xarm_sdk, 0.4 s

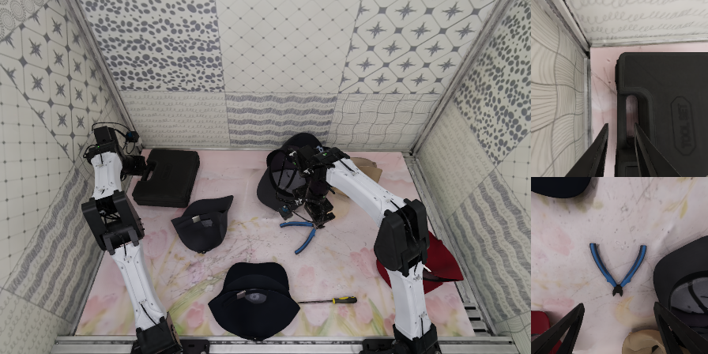R 361 -80 113, -3 7 -100, 89 46 0, 92. L 572 513 86, 54 -5 -84, -8 -100 1, 35. Camera -109 69 884, 63 -1 -78, 0 -100 1
right.set_servo_cartesian([361.3, -80.1, 113.4, 179.8, -4.4, 117.2])
right.set_gripper_position(845)
left.set_servo_cartesian([571.9, 513.0, 85.8, 179.2, -33.1, -3.9])
left.set_gripper_position(318)

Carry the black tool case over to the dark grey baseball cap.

right.set_gripper_position(850)
left.set_servo_cartesian([571.8, 513.6, 79.0, 179.4, -32.0, -5.0])
left.set_gripper_position(315)
